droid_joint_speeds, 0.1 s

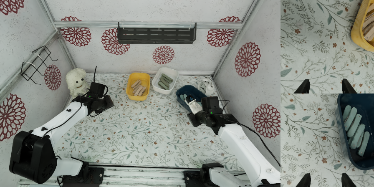R joints 5 62 46 -42 -3 -24, 284 -263 144, 59 10 -80, 45 -87 22, 46. L joints -15 81 57 -33 -3 -40, 346 216 136, 55 -13 -83, 33 -88 36, 46. Camera -102 6 792, 63 3 -77, 3 -100 -1

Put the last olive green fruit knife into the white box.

[0.01, -0.03, -0.02, 0.04, 0.01, 0.00, 0.52, 0.00, 0.00, 0.00, 0.00, 0.00, 0.00, 0.52]
